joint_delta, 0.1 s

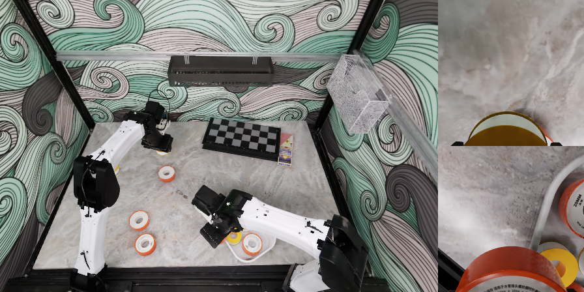R joints 57 84 62 -56 2 11, 162 -64 114, 15 15 -98, 72 -70 0, 67. L joints -15 132 123 -62 0 0, 509 165 115, 32 -9 -94, -27 -96 0, 57. Camera -131 -65 888, 64 0 -77, 0 -100 1

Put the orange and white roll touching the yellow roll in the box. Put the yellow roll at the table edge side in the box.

R448410432486488438489 L500505506498501500488
